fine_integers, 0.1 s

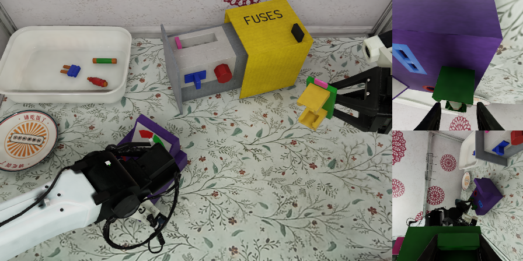R 284 -205 323, 29 91 -28, 13 -33 -94, 40. L 225 176 95, 41 32 -85, -79 59 -16, 41. Camera 15 5 708, 49 -1 -87, -1 -100 0
28396,-20529,32343,-18725,771,-3639,3987,22546,17609,9529,-12107,22957,1308,4097

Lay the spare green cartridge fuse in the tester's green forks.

28390,-20530,32337,-18728,775,-3640,0,21734,16603,11676,-12203,22987,1011,4161
